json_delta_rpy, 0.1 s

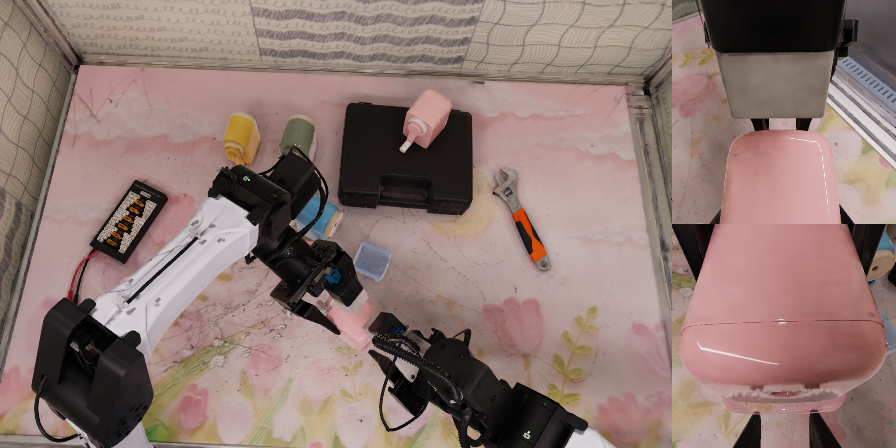R 185 -41 135, 44 62 -65, 81 -59 -1, 29. L 227 15 179, -47 -67 -58, -81 58 -1, 54. Camera 77 22 911, 35 1 -94, 5 -100 0

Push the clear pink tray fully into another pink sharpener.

{"right": {"position": {"x": 0.4, "y": 0.2, "z": 0.0}, "grip": 0.29}, "left": {"grip": 0.13}}
